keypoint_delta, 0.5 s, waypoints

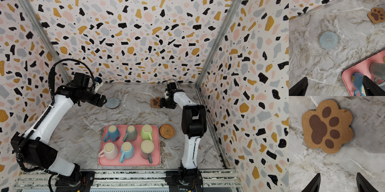R 174 823 599, -19 94 29, 98 19 3, 60. L -259 628 509, 25 82 52, 91 -1 -42, 91. Camera 886, 2 76 65, 100 -2 0

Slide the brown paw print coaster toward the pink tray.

R458508570528493553540470550 L500500500504500498496500502
